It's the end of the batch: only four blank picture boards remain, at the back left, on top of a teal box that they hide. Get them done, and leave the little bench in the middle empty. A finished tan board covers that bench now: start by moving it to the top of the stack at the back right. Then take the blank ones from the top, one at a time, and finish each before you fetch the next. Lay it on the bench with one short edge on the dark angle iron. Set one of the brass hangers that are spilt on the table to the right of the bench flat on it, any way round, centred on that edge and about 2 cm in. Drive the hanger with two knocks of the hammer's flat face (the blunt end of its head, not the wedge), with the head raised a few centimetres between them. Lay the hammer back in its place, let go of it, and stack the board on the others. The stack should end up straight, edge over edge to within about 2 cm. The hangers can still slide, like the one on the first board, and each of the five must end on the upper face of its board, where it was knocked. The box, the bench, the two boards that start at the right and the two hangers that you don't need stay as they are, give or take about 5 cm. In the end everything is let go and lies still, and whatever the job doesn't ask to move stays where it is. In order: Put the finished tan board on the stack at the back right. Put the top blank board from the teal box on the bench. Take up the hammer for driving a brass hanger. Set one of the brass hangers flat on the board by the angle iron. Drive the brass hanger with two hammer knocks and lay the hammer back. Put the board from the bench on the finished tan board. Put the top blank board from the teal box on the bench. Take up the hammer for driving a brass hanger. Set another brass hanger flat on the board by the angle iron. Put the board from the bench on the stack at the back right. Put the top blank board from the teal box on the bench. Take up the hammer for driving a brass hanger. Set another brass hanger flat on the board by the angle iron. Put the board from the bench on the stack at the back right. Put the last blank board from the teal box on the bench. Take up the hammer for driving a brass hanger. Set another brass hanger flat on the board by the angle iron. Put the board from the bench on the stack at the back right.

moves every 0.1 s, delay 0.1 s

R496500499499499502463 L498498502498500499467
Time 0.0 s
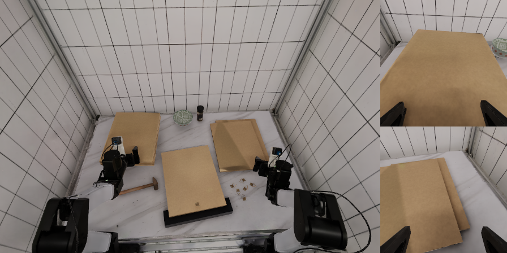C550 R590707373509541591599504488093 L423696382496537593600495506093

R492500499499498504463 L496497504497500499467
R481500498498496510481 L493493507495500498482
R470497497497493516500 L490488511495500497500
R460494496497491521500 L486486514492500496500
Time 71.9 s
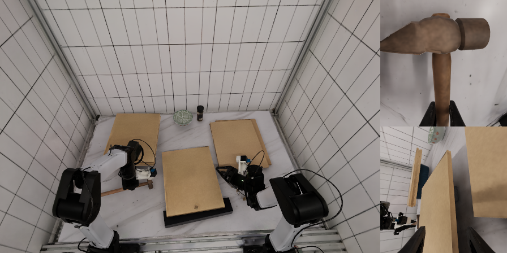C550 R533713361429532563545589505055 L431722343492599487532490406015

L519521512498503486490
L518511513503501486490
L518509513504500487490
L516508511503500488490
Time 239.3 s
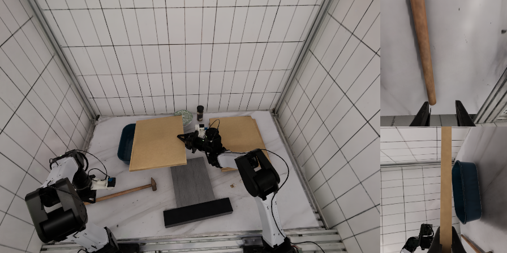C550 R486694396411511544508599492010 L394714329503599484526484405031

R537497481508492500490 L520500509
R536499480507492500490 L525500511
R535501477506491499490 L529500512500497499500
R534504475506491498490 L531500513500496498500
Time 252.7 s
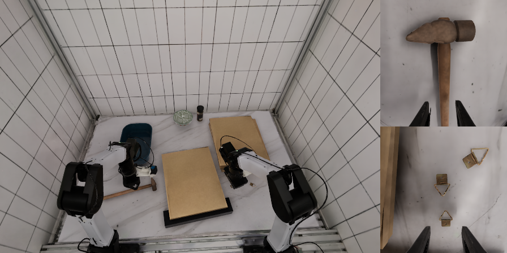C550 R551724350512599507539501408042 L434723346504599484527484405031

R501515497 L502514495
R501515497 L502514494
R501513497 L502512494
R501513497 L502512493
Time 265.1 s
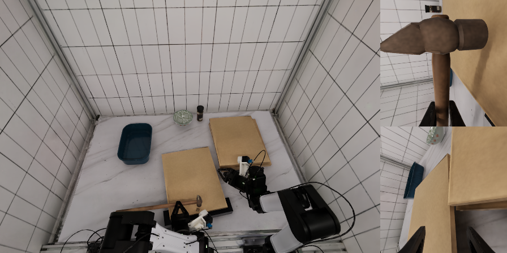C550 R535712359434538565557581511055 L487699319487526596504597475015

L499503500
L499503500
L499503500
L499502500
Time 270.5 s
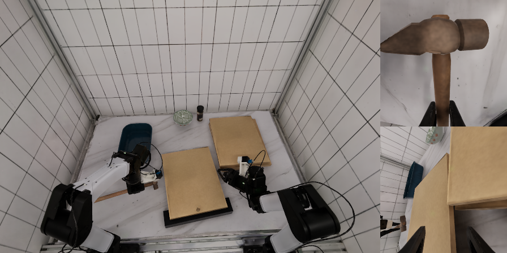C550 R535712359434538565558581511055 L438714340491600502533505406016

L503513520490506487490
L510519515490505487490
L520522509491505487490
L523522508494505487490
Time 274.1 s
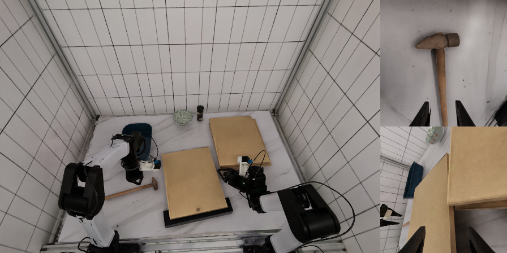C550 R535712359434538565558581510055 L439713348504599484526483405031

hold
hold
R496504499499499499500
R491508499498498499500
R484513498496495499500
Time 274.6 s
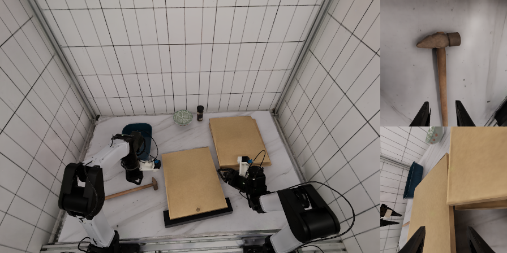C550 R535713359434539565558581510055 L439713348504599484527484405031

R477515497496493499500
R473512497497492499500
R473509496498492499500
R479504497500494500500
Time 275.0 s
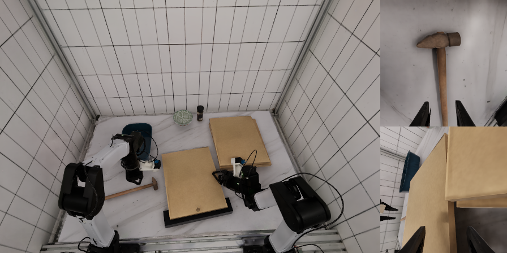C550 R528718358430543558558581510055 L439713348504599484527484405031

R485502498500496500500
R493498499500498503500
R496492500499500507500
R498486501498500514489
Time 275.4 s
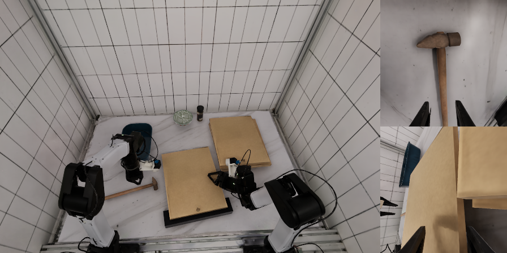C550 R524719357427543554557582511055 L439713348504599484527484405031

R499480500496500520489
R500478499495499524484
R498470498497498527490
R496467497499497526483
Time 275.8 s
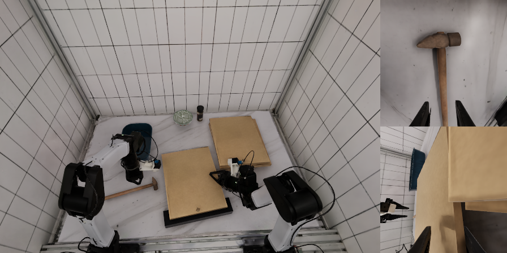C550 R525718357424537553545589502038 L439713348504599484527484405031

R494463497501497525488
R493466497504496519484
R494471498506496513489
R494476497507496508494
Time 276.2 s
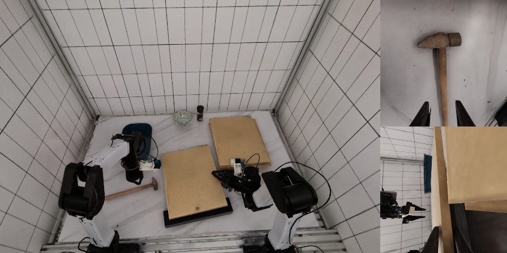C550 R525714358419525553527596496018 L439713349504599484527484405031

R495481497506497506500
R496485497505498504500
R497486497505498504500
R497489497505498503500
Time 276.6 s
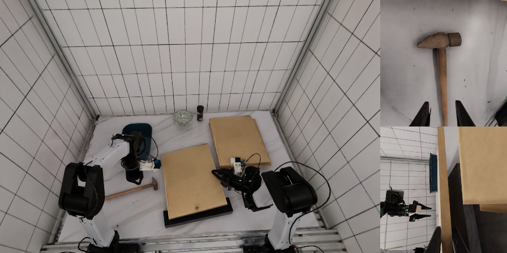C550 R525711358417520552522597498015 L439713349504599484527484405031

R498491497504498502500
R499495498503499501500
R499497498
R499498499
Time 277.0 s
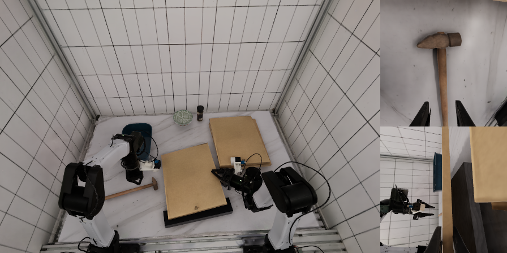C550 R524709357416517552520598500015 L439713349504599484527484405031

R499499500501499499494
R500500500500500499494
hold
hold
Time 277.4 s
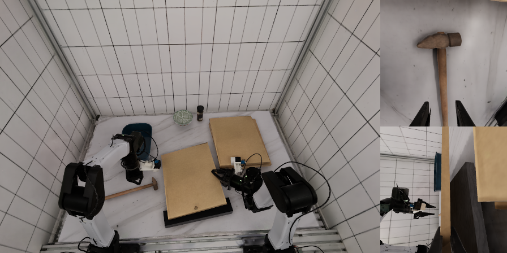C550 R524708357416517552520598502010 L439713349504599484527484405031

hold
hold
hold
hold
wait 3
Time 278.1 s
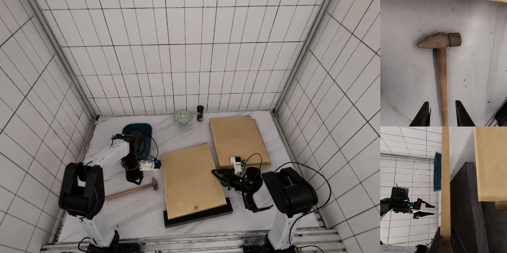C550 R524708357416517552521598502010 L439713349504599484527484405031

R500492503502500502489
R500484505504499503489
R502471508506499505490
R504459511507498508490
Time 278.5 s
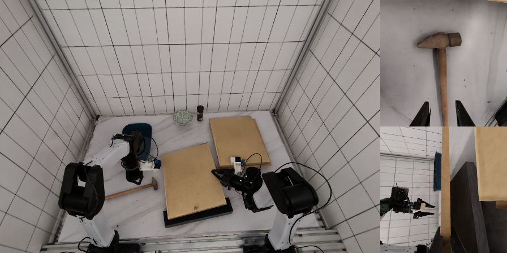C550 R524708357416517552521598501010 L439713349504599484527484405031

R507450514508498509490
R509442517510498511490
R515443522509499511490
R519448524508500510490
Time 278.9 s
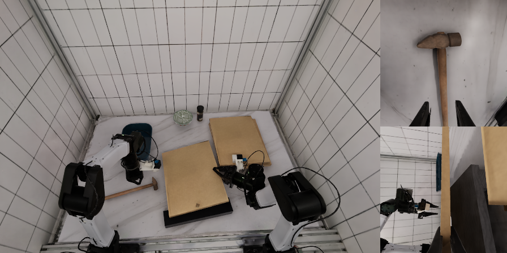C550 R526703359416516551519598500010 L439713349504599484527484405031

R527460526505500508490
R532468528503501506490
R524472521503499505490
R525476522504499505490
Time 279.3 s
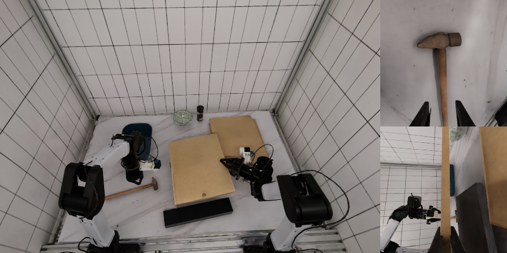C550 R537697368418513555514599499010 L439713349504599484527484405031

R527480522504498504490
R526482521504497503490
R531485524503498502490
R534487526503500502490
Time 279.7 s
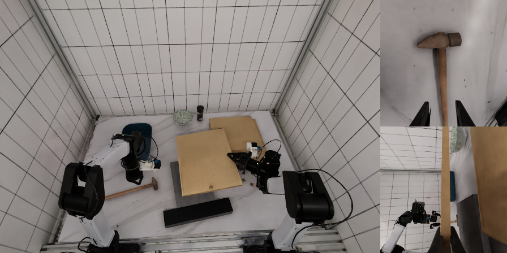C550 R543696373418512556513599498010 L439713349504599484527484405031

R530488523503499502490
R531489524502499502490
R533489524502498502490
R529488522503497502490
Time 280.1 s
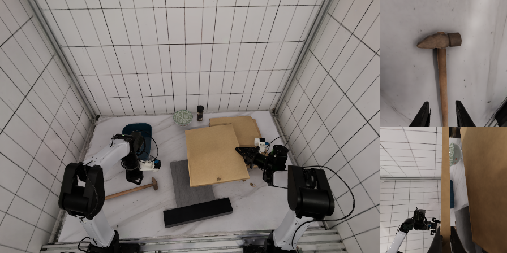C550 R555695381421513559513599496010 L439713349504599484527484405031

R532488523503498501490
R534489523502498501490
R530490520502497502490
R532491521502498502490
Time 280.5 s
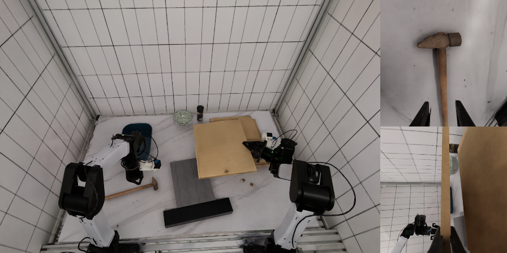C550 R565694389423513562514599497010 L439713349504599484527484405031

R533492522501498502490
R529491520501497502490
R530490522502496501490
R529491521502496501490
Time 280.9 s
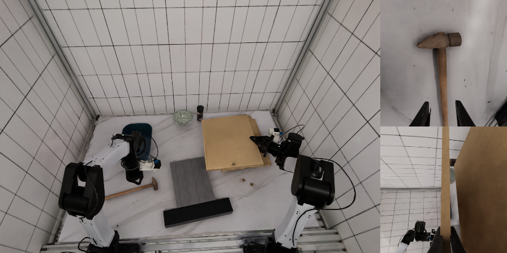C550 R574695396425514564515599496010 L439713349504599484527484405031

R523492517502495501490
R520494514501494501490
R516495511501493502490
R513494511501492502490
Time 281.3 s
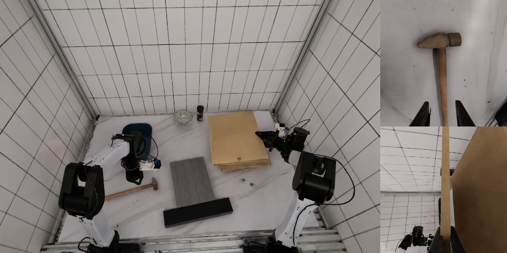C550 R582695403426516565518598497010 L439713349504599484527484405031

R512493508501492502490
R509492505501493503490
R507490502501493504490
R506490501501493504490
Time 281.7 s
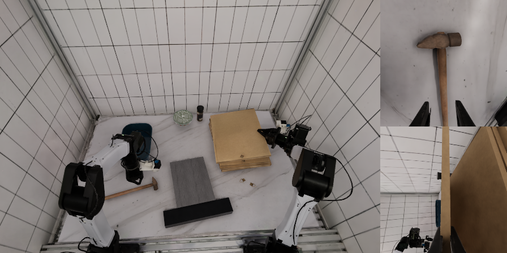C550 R586696407426519565522598497010 L439713349504599484527484405031

R506490502502493504490
R507489503502493504490
R507489503502493504490
R505488501502493505490
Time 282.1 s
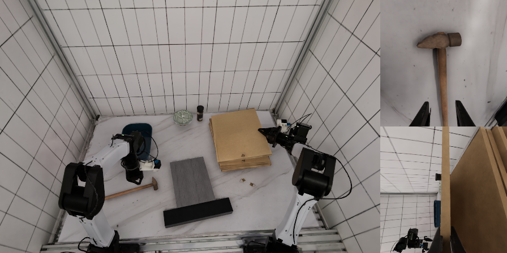C550 R587697410426521564524597496010 L439713349504599484527484405031

R503487498502493506490
R501487496502493506490
R500487496502494507490
R500487496503494507490
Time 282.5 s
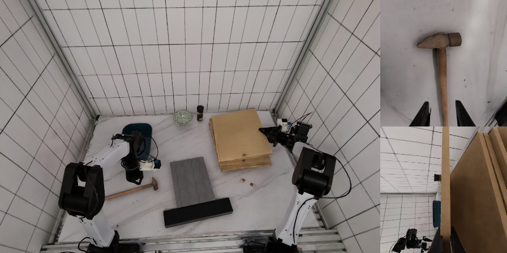C550 R588697410426521564525597496010 L439713349504599484527484405031

R501487496502494507490
R500487496503493506490
R498487496503493505490
R495489496502494504490
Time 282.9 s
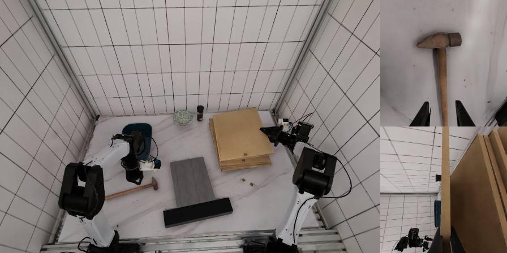C550 R590696410425519563522598498010 L439713349504599484527484405031

R493493495501495504490
R494496496500496503490
R496499498
R498501499
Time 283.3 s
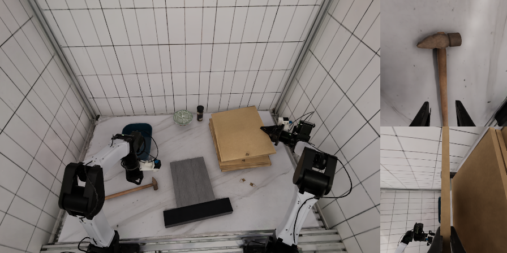C550 R588693409421515560518598500010 L439713349504599484527484405031

hold
R501502501
R501502501
R501502501
R501502501
R501502501
R501502501
R501502501
R501502501
R501504500500502499490
R501506499
R500512498
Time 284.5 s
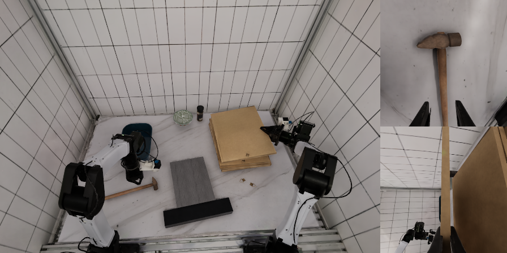C550 R588693409421515559518598500010 L439713349504599484527484405031

R500518496500503499490
R500524496499503500490
R500527498498503500490
R501523500
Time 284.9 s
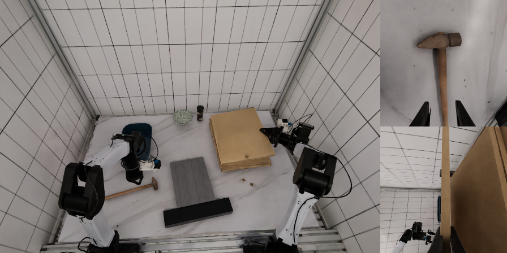C550 R588698408421515560518598500010 L439713349504599484527484405031

R501520500
R501514499500502500506
R500510499
R500508499
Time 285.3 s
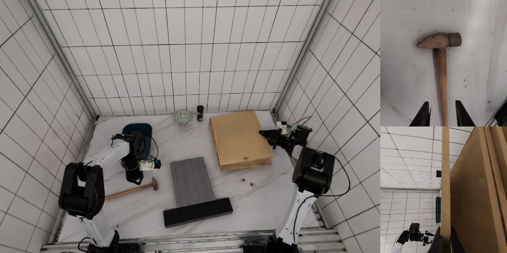C550 R588701409422515561519598500010 L439713349504599484527484405031

R499507498
R499507498
R499508498498501500514
R500507498
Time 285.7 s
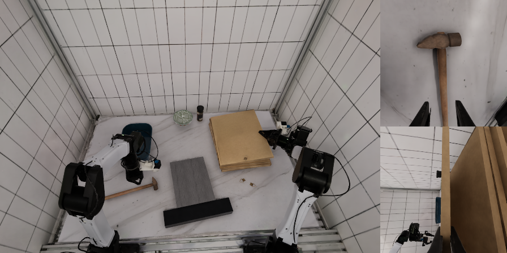C550 R588701408422514561518598500015 L439713349504599484527484405031

R501506499499501499495
R501506499500501499486
R500506499500501499492
R500505500
